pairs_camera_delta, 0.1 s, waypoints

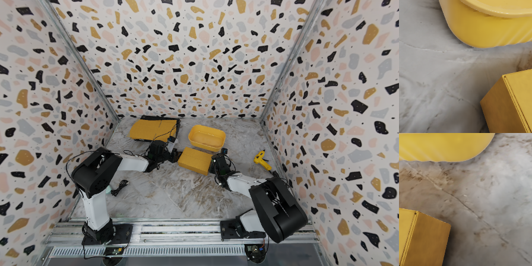R 102 188 825, -6 -7 100, 96 27 8, 52. L -133 118 876, 58 -12 80, 79 32 -52, 52. Camera 791, 2 -64 -77

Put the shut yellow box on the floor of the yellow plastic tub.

R: position x=-9 y=-8 z=-8 rotation rx=+0.6 ry=-2.4 rz=-0.4 grip=+1 | L: position x=+9 y=+5 z=-14 rotation rx=-0.2 ry=+1.5 rz=+1.5 grip=+1
